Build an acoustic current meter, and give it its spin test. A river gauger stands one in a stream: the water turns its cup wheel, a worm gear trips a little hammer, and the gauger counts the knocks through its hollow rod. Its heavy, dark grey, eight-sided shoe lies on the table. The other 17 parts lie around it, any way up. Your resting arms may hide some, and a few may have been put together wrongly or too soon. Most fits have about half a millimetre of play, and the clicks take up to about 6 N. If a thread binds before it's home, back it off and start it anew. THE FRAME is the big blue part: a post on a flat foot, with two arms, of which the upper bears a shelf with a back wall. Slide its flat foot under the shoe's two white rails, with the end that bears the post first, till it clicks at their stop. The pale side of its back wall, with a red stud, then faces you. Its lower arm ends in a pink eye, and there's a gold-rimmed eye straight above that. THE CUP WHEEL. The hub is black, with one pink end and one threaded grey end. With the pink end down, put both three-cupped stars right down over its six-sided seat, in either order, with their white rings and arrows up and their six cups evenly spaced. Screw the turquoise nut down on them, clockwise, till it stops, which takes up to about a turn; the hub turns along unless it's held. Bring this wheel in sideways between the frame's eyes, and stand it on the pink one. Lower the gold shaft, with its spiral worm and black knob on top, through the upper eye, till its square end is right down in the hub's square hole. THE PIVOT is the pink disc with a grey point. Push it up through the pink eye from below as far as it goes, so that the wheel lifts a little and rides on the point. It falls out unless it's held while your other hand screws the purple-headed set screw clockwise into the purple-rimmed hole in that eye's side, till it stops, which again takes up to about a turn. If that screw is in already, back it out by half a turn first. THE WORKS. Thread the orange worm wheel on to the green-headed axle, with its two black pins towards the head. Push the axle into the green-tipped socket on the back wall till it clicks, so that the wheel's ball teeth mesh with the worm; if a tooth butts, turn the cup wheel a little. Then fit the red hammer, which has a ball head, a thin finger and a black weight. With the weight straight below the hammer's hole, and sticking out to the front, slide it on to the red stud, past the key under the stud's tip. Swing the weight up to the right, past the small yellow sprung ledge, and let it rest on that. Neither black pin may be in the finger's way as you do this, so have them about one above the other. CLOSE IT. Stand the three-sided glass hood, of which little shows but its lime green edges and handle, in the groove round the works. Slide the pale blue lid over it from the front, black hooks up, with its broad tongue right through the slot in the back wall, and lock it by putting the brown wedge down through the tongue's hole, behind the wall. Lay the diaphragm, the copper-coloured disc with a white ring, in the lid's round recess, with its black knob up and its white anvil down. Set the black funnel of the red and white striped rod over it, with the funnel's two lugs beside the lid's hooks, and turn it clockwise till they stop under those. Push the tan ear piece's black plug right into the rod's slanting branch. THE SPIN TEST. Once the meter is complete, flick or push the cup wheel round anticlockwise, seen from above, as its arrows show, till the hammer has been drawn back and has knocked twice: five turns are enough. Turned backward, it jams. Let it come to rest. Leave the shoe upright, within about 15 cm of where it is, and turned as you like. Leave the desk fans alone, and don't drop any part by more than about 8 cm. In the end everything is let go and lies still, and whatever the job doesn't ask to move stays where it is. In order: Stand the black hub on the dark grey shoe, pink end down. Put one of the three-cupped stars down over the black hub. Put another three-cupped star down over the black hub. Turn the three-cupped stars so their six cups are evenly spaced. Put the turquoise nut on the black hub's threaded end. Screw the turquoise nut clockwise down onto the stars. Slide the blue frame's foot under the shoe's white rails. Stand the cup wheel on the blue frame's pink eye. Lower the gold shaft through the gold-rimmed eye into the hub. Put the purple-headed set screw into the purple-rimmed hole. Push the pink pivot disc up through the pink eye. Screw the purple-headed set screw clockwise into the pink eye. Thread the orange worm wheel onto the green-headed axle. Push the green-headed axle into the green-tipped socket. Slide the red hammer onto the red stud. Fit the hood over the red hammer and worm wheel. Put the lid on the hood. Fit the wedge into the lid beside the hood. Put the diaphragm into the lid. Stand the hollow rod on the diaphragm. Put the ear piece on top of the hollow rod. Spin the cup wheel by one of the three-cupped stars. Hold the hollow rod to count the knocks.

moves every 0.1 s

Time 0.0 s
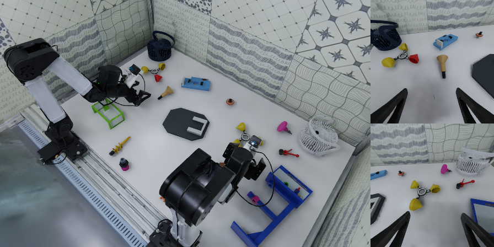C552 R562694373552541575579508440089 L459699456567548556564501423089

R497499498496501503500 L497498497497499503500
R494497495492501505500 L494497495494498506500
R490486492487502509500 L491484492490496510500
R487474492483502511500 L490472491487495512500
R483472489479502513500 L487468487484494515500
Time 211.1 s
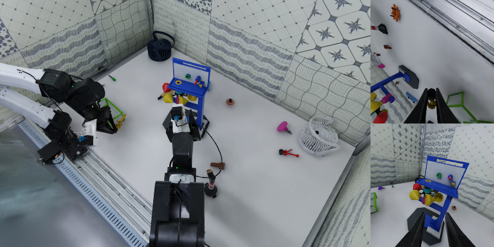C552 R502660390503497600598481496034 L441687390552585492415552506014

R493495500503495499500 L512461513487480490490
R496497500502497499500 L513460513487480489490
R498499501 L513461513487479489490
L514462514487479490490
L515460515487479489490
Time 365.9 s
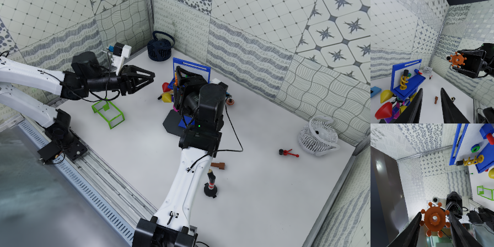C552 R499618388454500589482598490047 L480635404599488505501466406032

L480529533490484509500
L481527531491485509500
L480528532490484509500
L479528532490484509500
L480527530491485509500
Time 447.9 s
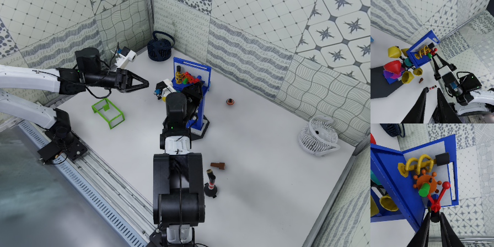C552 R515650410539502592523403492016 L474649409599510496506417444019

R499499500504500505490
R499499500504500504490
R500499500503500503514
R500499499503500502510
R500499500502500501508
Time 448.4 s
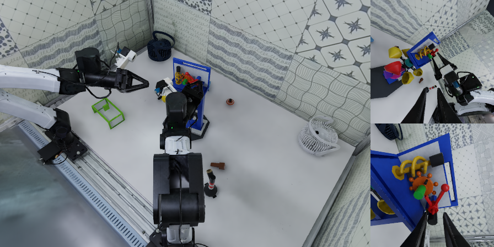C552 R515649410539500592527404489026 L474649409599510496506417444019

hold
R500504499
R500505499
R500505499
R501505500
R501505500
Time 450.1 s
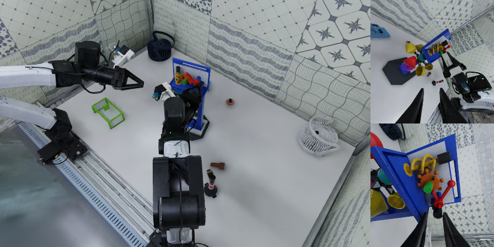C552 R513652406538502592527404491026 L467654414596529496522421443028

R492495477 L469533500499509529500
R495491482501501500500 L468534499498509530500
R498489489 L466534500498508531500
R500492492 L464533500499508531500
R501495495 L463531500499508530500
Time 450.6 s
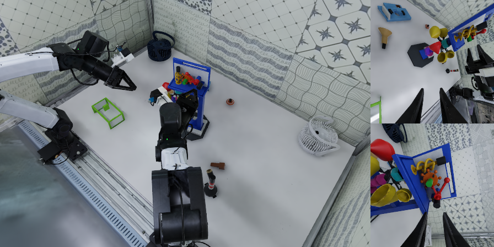C552 R510651402538502593527404491026 L457664419579560492545433441028

R501496495 L462531500499508530500
R501494495 L461530500499508531500
R501494495 L461528501499507531500
R501494496 L461525502499507530500
R501496498 L460524503499506530500
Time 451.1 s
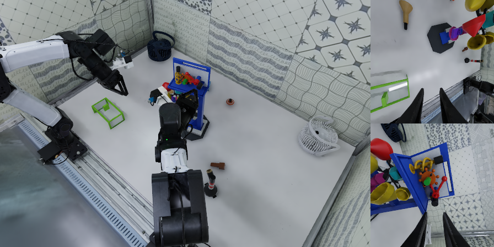C552 R511650401539501592527404490026 L446675422553584487562452438028

L460523504499506530500
L460522505499505530500
L460521506499505530500
L461520506499505530500
L462518506499505529500
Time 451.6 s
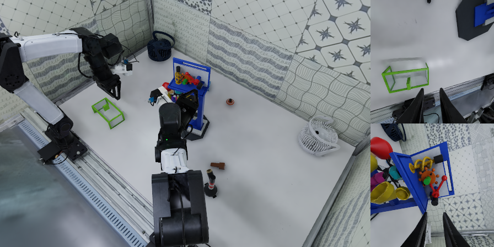C552 R511650400539501592527404490026 L434684426521597486571475434028

L464515505499505527500
L469511503499504522500
L473508502498503519500
L476506501498503517500
L478504500498503515500
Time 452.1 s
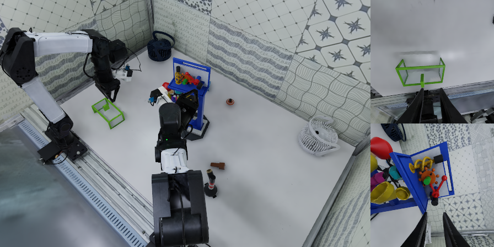C552 R511650400539501592527404490026 L427689429499599486572491431028

L480503499498502514500
L481502498497502513500
L484501497497501511500
L485501496496501510500
L486502496496501510500
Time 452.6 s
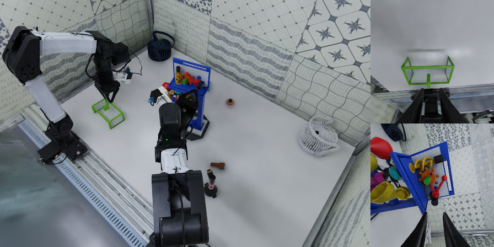C552 R511650400539501592527404490026 L424692431491599487571498430028

L487502495495500510500
L488500494496500508500
L490497494496500507500
L490495494497500506500
L491495493496500505500
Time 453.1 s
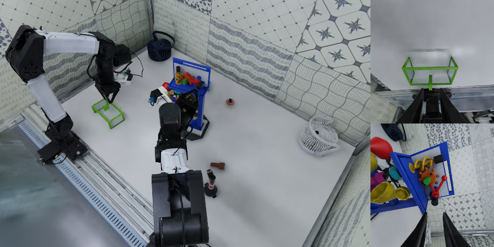C552 R511650400539501592527404490026 L424693431487598487571500430028

L490495493496500505500
L492496493496500505500
L493498495497500504500
L495499496498500503500
L497499498
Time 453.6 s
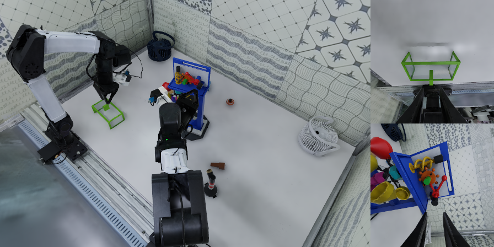C552 R511650400539501592527404490026 L421692429483597483571501430028

hold
hold
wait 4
L502507502502500498500
L503514504503500497500
L502521504503500498500
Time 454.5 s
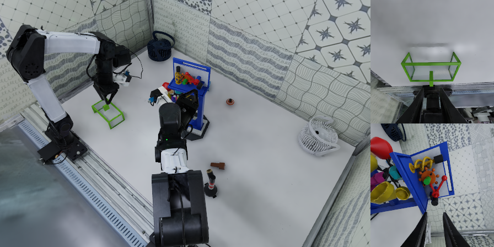C552 R511650400539501592527404490026 L421693430483597484571501430028

L499523502
L499521502
L499517502
L499514501
L498513500
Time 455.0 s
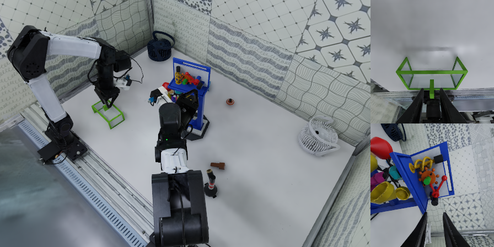C552 R511650400539501592527404490026 L421698430484598485571501430028

L497514498
L497513498
L496511497499500500500
L496508496499500501500
L496507496
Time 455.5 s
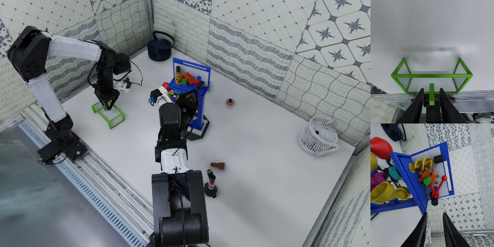C552 R511650400539501592527404490026 L420701429483597485571501430028

L497506497
L497506497
L498505498
L498505498
L498505498
L498504498
L499503499
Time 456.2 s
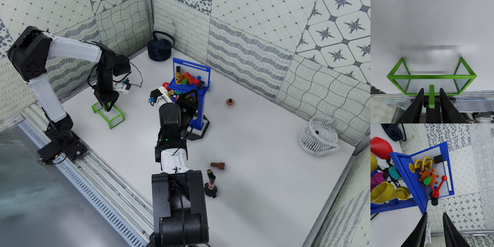C552 R511650400539501592527404490026 L420702428483597484571501430028

hold
hold
L500501500500500500472
L500501500500500500472
L499501501500500500490
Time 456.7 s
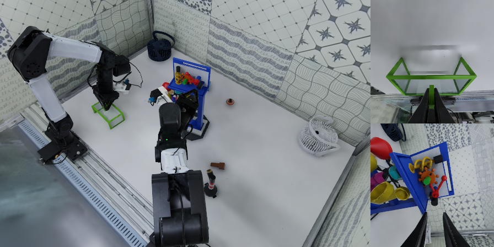C552 R511650400539501592527404490026 L420702428483597484571501430008

L500501501500500500494
L500501501500500500493
L500501501500500500493
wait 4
R500496500497496498500 L498495499
R501493500494492497500 L497489497499500501493
R505481496490487495500 L499480497500499501493
R508473492487484494500 L501471496501498500493
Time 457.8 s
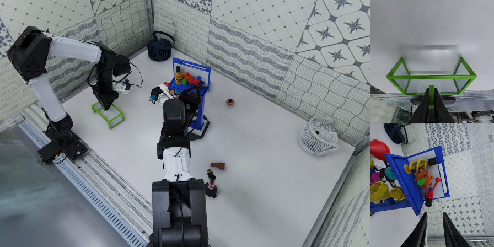C552 R513644400533502594525403494026 L419701428482597484571501430008

R509475491484481494500 L511463494507497496493
R506486493481478495500 L518460492513495493493
R507509498478475498500 L528459488518495488493
R507526501477473500500 L533460487520493485493
R500532501481478502500 L524470492514493488493
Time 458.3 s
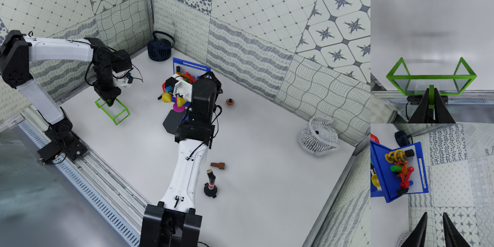C552 R523631398515512598519402509026 L428691424492600499572505430008

R497533502484477504500 L525470492515492487493
R499529502486477505500 L528468490516491486493
R503521501489480505500 L528468489516493486493
R506516501490480505500 L530464488516492484493
R504516500489478505500 L531462489517491483493
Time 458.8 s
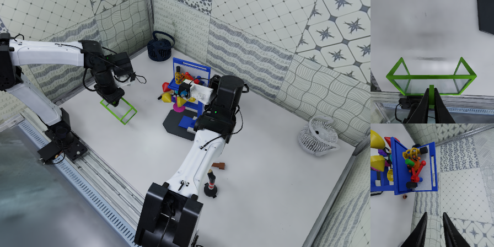C552 R527635399494523597519405524026 L436684418502599515575509434008

R503516500490480505500 L528465490515492484493
R506519499491480507500 L530464487515491482493
R503521499492478509500 L531463487516490481493
R504520499493481509500 L529464488515491482493
R504521500495481511500 L530462488515491481493
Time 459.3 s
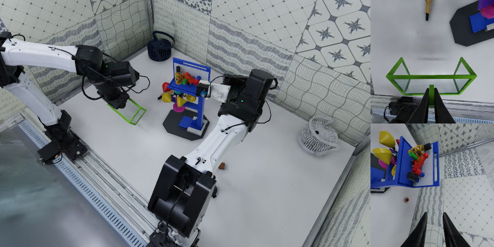C552 R534637402475527593517407532026 L446677410514594531577509437008

R503522501497480513500 L530460489517489481493
R502519500498484512500 L525466491514491485493
R502519500497488511500 L527466491515491484493
R499515498497491510500 L527465493516490483493
R500512499497493508500 L524466494515492484493
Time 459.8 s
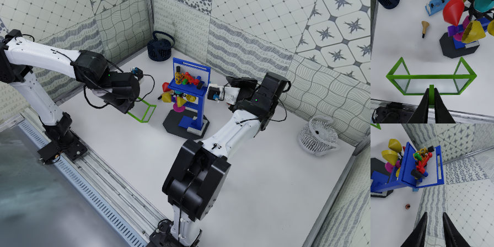C552 R537641404460524588520408534026 L457669403524585546581508442008

R500512498497495507500 L528464493516492483493
R499512497496496506500 L530461495517491482493
R498511496496497505500 L527464496515492483493
R499511496496498505500 L528464496517493483493
R499512496496498505500 L530462498519492482493
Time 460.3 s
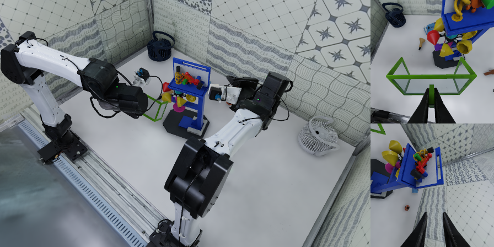C552 R537641404458523588520408534026 L468663399532573561585507448008

R499512496495498506500 L526464498516494484493
R499512496496499505500 L528464498517494483493
R499509498497499504500 L530462500519493483493
R499505498 L525464500517494484493
R499505499 L527465500518495485493
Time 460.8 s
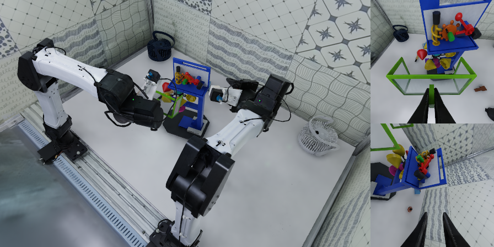C552 R537642403455524586523410537026 L481658397536556574589505454008

R500504499 L525465502519495485493
R500504500 L524464502517496485493
R500504500 L522467503517496486493
R500503500 L518468504515496487493
R500502500 L519468504514496487493
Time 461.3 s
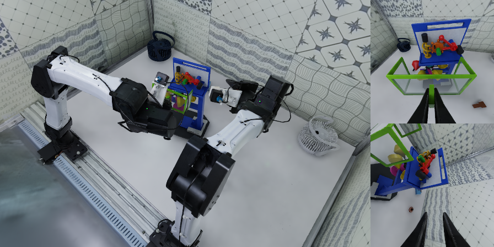C552 R537643403455524586524410537026 L490654397537541584591504458008

L516470504513496488493
L512471505511496489493
L507473504509497491493
L505474504508498492493
L505476504508498492493
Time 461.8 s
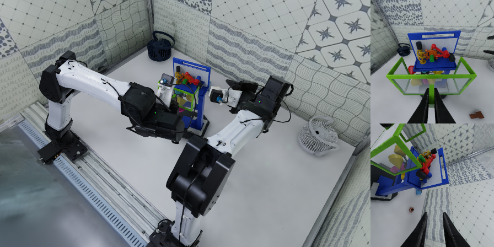C552 R537644403455524586524411538026 L495652397537533587592502460008

L507478503507498493493
L509479502507498492493
L507479501506499493493
L503479502506499493493
L501478502505499494493
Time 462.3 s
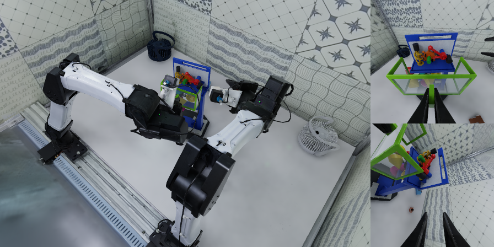C552 R537644403455524586524411537026 L498652397537530588592502461008

L500478502505499494493
L500478502505499494493
L500479502505499495493
L499481502504499495493
L499487501503499497493
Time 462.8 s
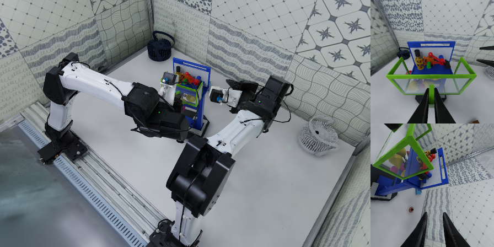C552 R537644403455524586524410537026 L498648397537526589592499462008

L498493501
L498497501
hold
hold
hold
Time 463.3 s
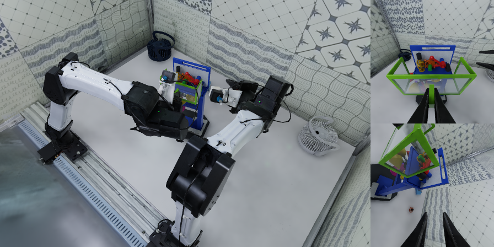C552 R537644403455524586524410537026 L498646398537524590593499462008

L502500501500501499493
L504499503500501498493
L506500506
L506496509500501497493
L506493513499501497493
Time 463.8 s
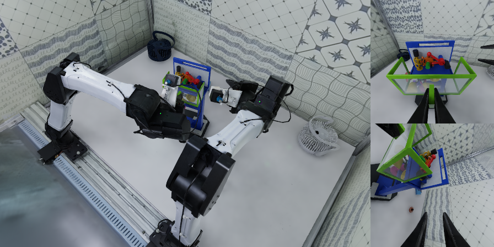C552 R537644403455524586524410537026 L500650398538523590592501461008

L507490514498502497493
L508489518497501496493
L510489521497500494493
L511490522496499494493
L510492521496500495493
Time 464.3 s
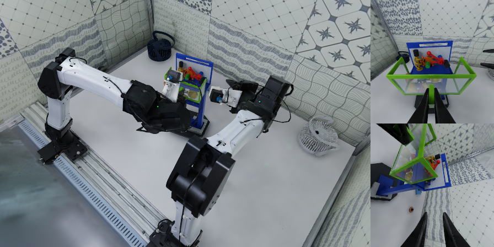C552 R537644403455524586524410537026 L501648403539522590592502460008

L508494517496500496493
L507496515495501495493
L507497515495501496493
L506498513495501496493
L506498514495500496493
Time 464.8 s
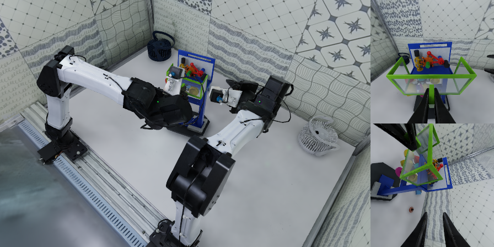C552 R537644403455524586524410537026 L503647406538520590592502461008

L506499514495501496493
L505500514495500497493
L504501514495500497493
L503501512495500498493
L503501512495500498493
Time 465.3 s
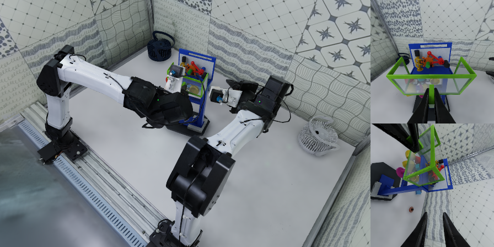C552 R537644403455524586524410537026 L503647407538520590592501461008

L503501511496500498493
L503501511496500498493
L503501511496500498493
L502502509496500498493
L501502506
L500503502
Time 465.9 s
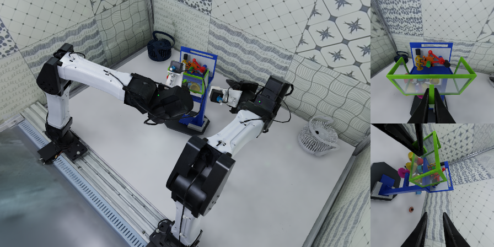C552 R537644403455524586524410537026 L504647410538522590592497461008

L499503500
L499503500
hold
hold
L500498498
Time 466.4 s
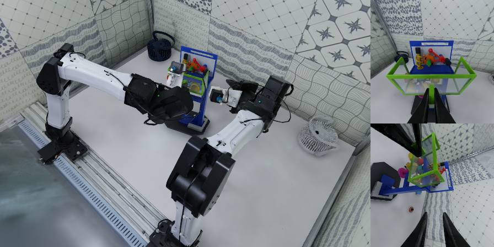C552 R537644403455524586524410537026 L504648410538523590592499461008

L500498498
L500498498
L500497498
L500497498
L499497496
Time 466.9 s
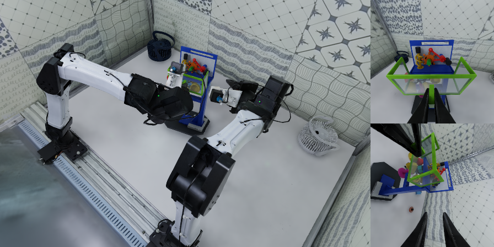C552 R537644403455524586524410537026 L503649410538523590592499461008

L498497493501500500493
L496498491
L496499490
L495499489
L495498489
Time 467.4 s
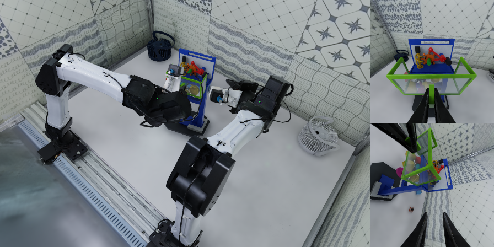C552 R537644403455524586524410537026 L502649407539525589592498460008

L495498490503499500493
L496498490504498500493
L497498491505498501493
L497498491505498501493
L497498491506498501493
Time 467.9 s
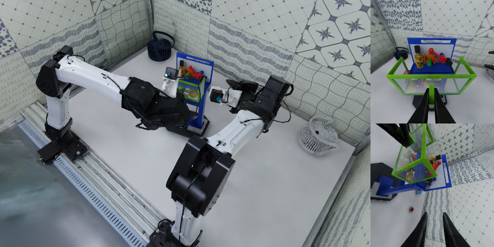C552 R537644403455524586524410537026 L500650403539527588592497460008

L496497491506498501493
L497497491507499501493
L497496492507499501493
L497495492508499500493
L498495493508498500493
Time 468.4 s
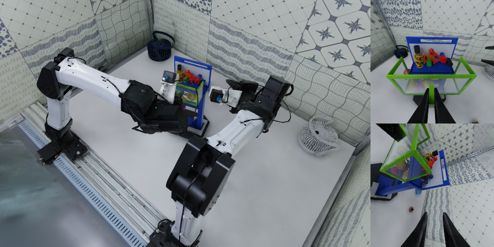C552 R537644403455524586524410537026 L499651400539528587592496460008

L498494494508498501493
L498493494509499501493
L498493494509499501493
L497493492509500501493
L498493490509500501493
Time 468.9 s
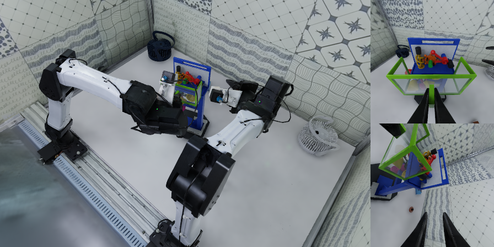C552 R537644403455524586524410537026 L498650400538528588592496462008

L498494490509500501493
L500491490509501501493
L500489490509501501493
L501486492508501501493
L502484494508501502493
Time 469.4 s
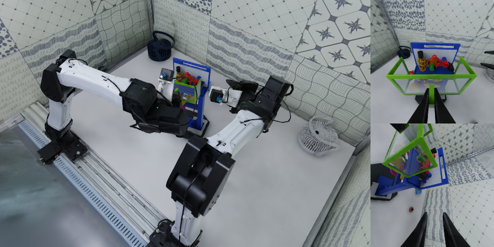C552 R537644403455524586524410537026 L497647400537528589593496463008

L503488494507501501493
L503493495506501501493
L503497494506501502493
L503498493507502502493
L503498493507502502493
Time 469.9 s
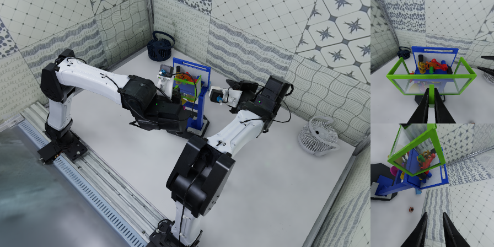C552 R537644403455524586524410537026 L497645400537527589593494463008

L503499493507502502493
L502499493506502502493
L501500493507501502493
L501500495506501502493
L501501495505501502493
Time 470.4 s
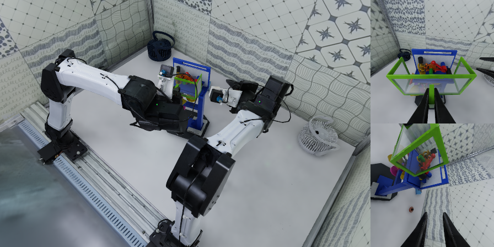C552 R537644403455524586524410537026 L498644400537524590593496463008

L501503495503501502493
L501504495
L501503497
hold
hold
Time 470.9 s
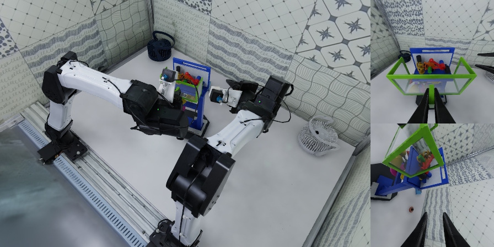C552 R537644403455524586524410537026 L498645398537522590592499462008

L499498501
L500498501
L500498500
L500498500
L500498501
L500498500
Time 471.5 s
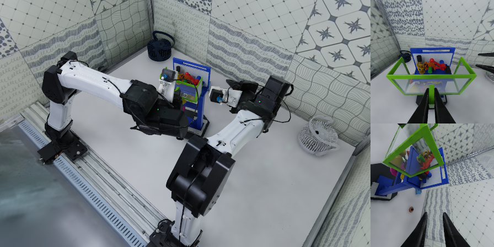C552 R537644403455524586524410537026 L498645398537522590592499462008

L500498500
L500498500
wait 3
L501499502
L502499503499501499493
L504500505
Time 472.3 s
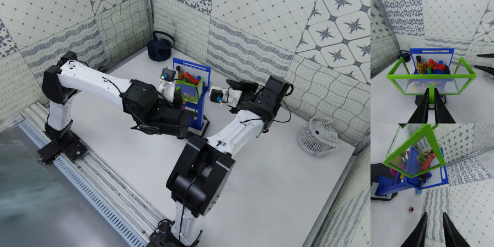C552 R537644403455524586524410537026 L499645398538522590592498461008

L505501508
L503498507
L502496509
L502496511497501499493
L501496510
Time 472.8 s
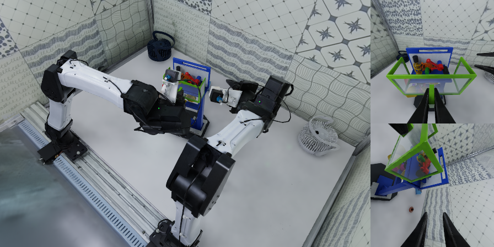C552 R537644403455524586524410537026 L500646400538522590592499461008

L500496509498500499493
L499496507
L498498505
L498498504
L498497505
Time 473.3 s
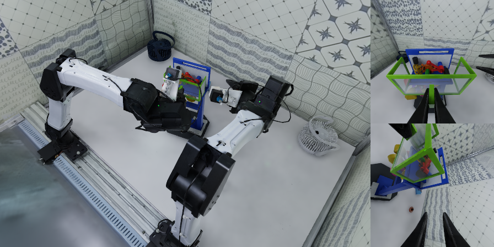C552 R537644403455524586524410537026 L501646401538522590592499461008

L498496505
L498496505
L498497504
L499499501
hold
